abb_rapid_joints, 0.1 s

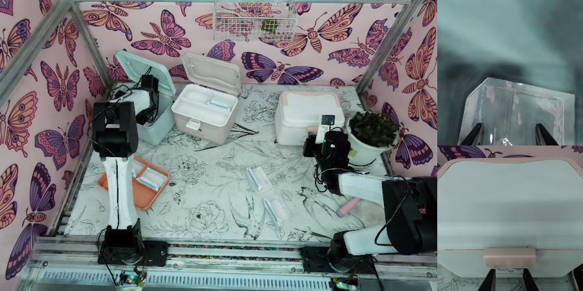R joints 9 80 24 34 9 4, 381 -268 121, 92 -1 -38, -1 -100 -1, 26. L joints 1 133 99 -36 -31 -58, 513 400 28, 29 51 -81, 90 -44 5, 46. Camera -161 37 842, 56 3 -83, 4 -100 -1
T_ROB_R: MoveAbsJ [8.7,80.3,23.8,33.8,9.3,3.9], vmax, fine, tool0;
T_ROB_R: g_MoveTo 26.4;
T_ROB_L: MoveAbsJ [0.6,132.9,99.3,-35.8,-30.6,-58.0], vmax, fine, tool0;
T_ROB_L: g_MoveTo 46.0;

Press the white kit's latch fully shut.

T_ROB_R: MoveAbsJ [8.5,82.5,24.6,35.9,9.1,3.3], vmax, fine, tool0;
T_ROB_R: g_MoveTo 26.5;
T_ROB_L: MoveAbsJ [0.9,129.0,96.5,-31.8,-27.3,-58.7], vmax, fine, tool0;
T_ROB_L: g_MoveTo 39.4;
